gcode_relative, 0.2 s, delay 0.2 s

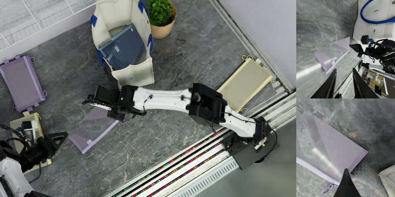R 359 98 22, 22 24 -95, 74 -67 0, 0. L 334 305 123, 20 -78 -60, 1 -61 79, 37. Camera 102 87 1010, 22 -13 -97, -51 -86 0

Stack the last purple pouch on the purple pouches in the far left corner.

T1 G91 G1 X-0.7 Y-0.4 Z-1.1 A-0.1 B0.1 C0.0 S0.0
T2 G91 G1 X-2.4 Y3.9 Z-4.2 A-0.6 B0.6 C0.6 S37.5
